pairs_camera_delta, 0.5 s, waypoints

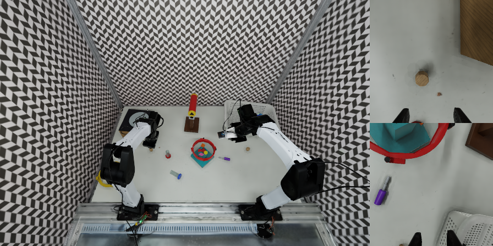R 248 73 843, -29 32 90, -20 -94 27, 27. L -201 123 911, -17 47 87, 19 -85 49, 48. Camera 881, 0 -62 -79

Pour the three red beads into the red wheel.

R: rotation rx=-0.3 ry=-0.6 rz=-0.1 grip=+1 | L: position x=+26 y=+3 z=-24 rotation rx=+23.4 ry=+16.2 rz=+32.6 grip=+8
